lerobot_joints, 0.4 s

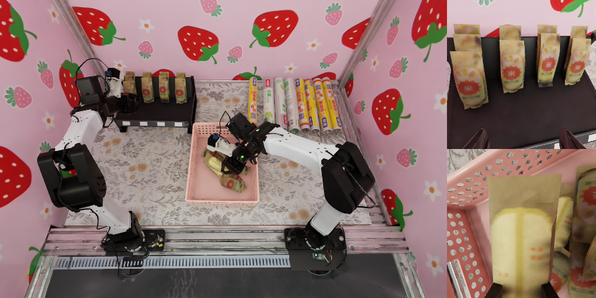R joints 44 96 69 -43 -22 -15, 223 -6 106, -4 49 -87, 88 -40 -27, 31. L joints 14 95 73 -17 26 11, 467 346 202, 78 -27 -57, -23 -96 14, 63. Camera -167 -3 889, 51 1 -86, -1 -100 -1
{"right_j1.pos": 44.3, "right_j2.pos": 96.1, "right_j3.pos": 68.7, "right_j4.pos": -43.3, "right_j5.pos": -22.2, "right_j6.pos": -14.9, "right_grip.pos": 34, "left_j1.pos": 13.9, "left_j2.pos": 94.7, "left_j3.pos": 73.2, "left_j4.pos": -17.4, "left_j5.pos": 26.3, "left_j6.pos": 10.6, "left_grip.pos": 68}

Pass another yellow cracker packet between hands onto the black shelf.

{"right_j1.pos": 41.6, "right_j2.pos": 90.2, "right_j3.pos": 61.0, "right_j4.pos": -30.8, "right_j5.pos": -37.5, "right_j6.pos": -15.8, "right_grip.pos": 31, "left_j1.pos": 14.7, "left_j2.pos": 85.2, "left_j3.pos": 67.4, "left_j4.pos": -23.2, "left_j5.pos": 41.1, "left_j6.pos": 13.8, "left_grip.pos": 68}
